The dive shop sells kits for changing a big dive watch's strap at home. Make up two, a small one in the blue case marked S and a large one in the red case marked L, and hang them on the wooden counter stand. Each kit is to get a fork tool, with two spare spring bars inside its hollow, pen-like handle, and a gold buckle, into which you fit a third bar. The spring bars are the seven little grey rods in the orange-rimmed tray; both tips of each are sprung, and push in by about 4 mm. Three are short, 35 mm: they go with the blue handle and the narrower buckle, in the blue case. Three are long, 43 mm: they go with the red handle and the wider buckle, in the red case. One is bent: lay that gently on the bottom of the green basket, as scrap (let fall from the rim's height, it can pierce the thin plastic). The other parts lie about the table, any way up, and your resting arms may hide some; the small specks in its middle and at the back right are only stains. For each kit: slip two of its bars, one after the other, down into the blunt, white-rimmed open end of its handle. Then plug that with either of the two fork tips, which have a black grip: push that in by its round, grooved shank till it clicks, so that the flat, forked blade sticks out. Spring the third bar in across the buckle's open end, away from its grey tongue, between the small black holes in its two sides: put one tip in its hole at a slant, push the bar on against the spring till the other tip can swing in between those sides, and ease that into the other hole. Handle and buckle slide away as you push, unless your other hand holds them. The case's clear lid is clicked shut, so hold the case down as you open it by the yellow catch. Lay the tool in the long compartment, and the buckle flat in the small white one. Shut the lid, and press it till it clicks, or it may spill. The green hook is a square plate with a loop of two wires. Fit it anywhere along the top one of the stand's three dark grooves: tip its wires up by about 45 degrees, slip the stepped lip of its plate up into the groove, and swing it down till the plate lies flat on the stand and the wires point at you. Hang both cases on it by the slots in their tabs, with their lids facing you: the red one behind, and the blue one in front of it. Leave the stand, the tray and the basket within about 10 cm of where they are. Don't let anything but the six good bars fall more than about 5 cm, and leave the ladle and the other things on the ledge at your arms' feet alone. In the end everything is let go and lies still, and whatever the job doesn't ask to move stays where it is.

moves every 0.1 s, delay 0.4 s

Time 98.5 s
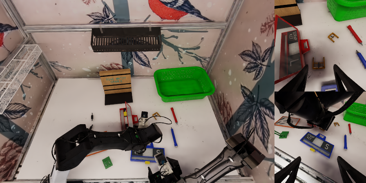C550 R520692302468556577590492543088 L508703350511569572599498487061

L495511500501498502500
L497504501
hold
L501498501
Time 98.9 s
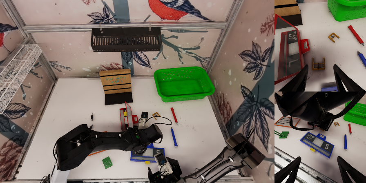C550 R520692302468556577590493543088 L507706350508568573599500489061

hold
hold
hold
L499509499
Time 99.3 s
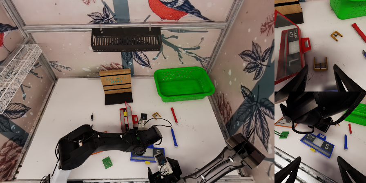C550 R520692302468556577590493543088 L506707350507567574600500490061

L498516499
L497522499499500501500
L497524499
L499519500
L500514501
L500509501
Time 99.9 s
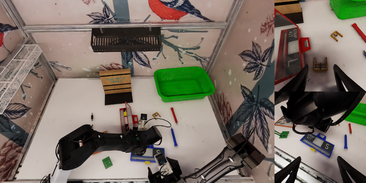C550 R520692302468556577590493543088 L506710350507567574600500490061

L500509500
L499510500
L498512500
L499509500
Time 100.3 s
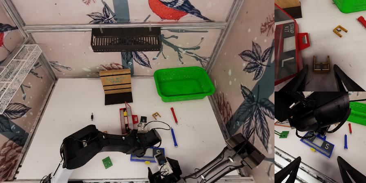C550 R520692302468556576590493543088 L506714350507568573600501490061

L501505501500500500500
L501502501
L501501501
hold
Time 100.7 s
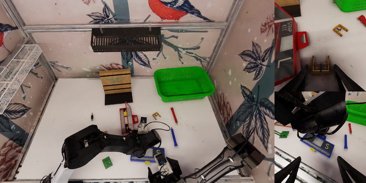C550 R520692302468556576590493543088 L506716350507568573600501490061

hold
hold
hold
L501500502500499499500
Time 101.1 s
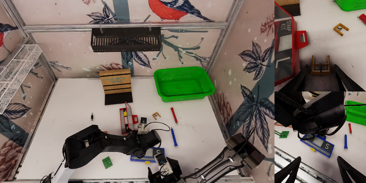C550 R520692302468556576590493543088 L506717350507567573600500490061

L503498503
L503498503501499499460
L503498503501499499460
L503498503501500499460
L503498502500500499460
L503498502500500499460
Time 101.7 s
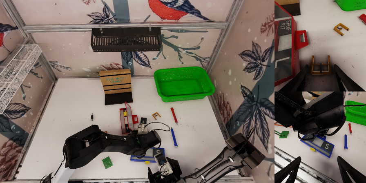C550 R520692302468556576590493543088 L506717350507567574600500491046

L503498502500500499460
R503497502498500498495 L502483500
R505494503496500497495 L500468498
R506494504496499496500 L499461496
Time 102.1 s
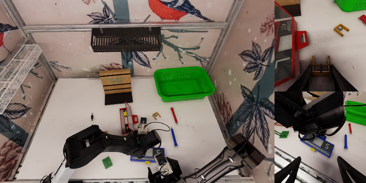C550 R520692302468556576590493543088 L506717351506567574600500491045

R509492505495499494493 L501462485501508497490
R512492506495499491493 L506465475502516495490
R513490506494499490489 L505470466504521496490
R513491506493498489493 L505475463505524497490
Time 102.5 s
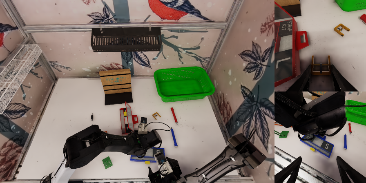C550 R521690302469559575590494543084 L505716350505568573600503491045

R514492506493497489490 L504471463506524496490
R513492505493497489493 L503465463507524495490
R511493504492496490490 L499461463508522494490
R509493504492496490493 L496461462508521494490
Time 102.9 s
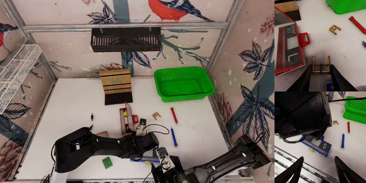C550 R524687305472565571591493542071 L504710342515566573597503477045

R506495503493496493500 L496468470506517495490
R503496501494495493493 L492471470505515496490
R502496501493495494493 L488473469504513497490
R502494502493497495500 L483474465503513498490
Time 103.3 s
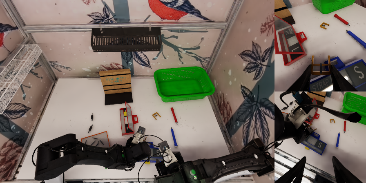C550 R528683308478571566590489542059 L501704330531562572591504458045

R501493503493497496493 L479477464501510498490
R500493502493496496493 L474482464500507500490
R500494503493496496500 L470489465499505502490
R499494503492496496493 L467498465497501503490
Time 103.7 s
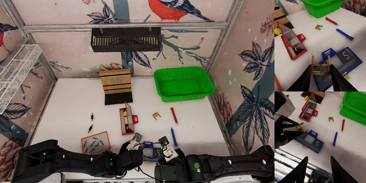C550 R530681309483576562589485543053 L498697320541558570584504447045

R498494504492496496493 L464504466495497503490
R497494504492496496500 L464509468495494503490
R496494504491495496493 L464517470493490503490
R495493505491495496493 L466523472493487502490
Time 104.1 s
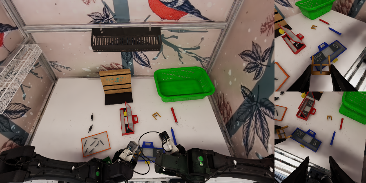C550 R532679311486581558589484543044 L492692308548558566579503439045

R494493505491496497500 L468525475493486502490
R493492507491496497493 L475519487495488502490
R492491509489496496493 L481509498498490501490
R490490513488496496490 L488500504500493499490
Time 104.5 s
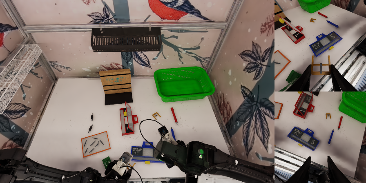C550 R533676314492585552588482544034 L485695296545564563581501442045

R487490515486496495493 L492498504501496500490
R481491519484495494491 L494498504
R476490523482495494494 L494498504
R469493524482496495500 L495497503
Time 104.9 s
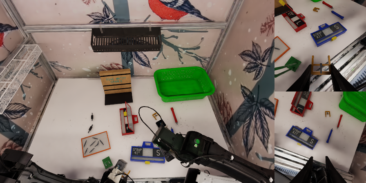C550 R532673318498590543587481545025 L481700292538567563586499449045

R465498523482496496500 L497497502
R465499519483497497500 L498497501
R464503516485497498500 L500497501
R464506513487498499500 L501498500
